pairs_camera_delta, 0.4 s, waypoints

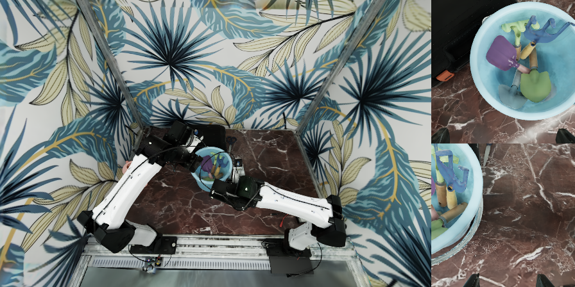R 102 166 694, 14 -9 99, 99 -7 -15, 45. L -103 60 685, 23 19 96, 81 51 -29, 88. Camera 886, 3 -62 -78

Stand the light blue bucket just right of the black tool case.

R: position x=-6 y=-21 z=+8 rotation rx=-13.6 ry=-4.4 rz=+15.0 grip=-1 | L: position x=-14 y=+10 z=-6 rotation rx=-2.4 ry=-0.8 rz=-1.6 grip=+1
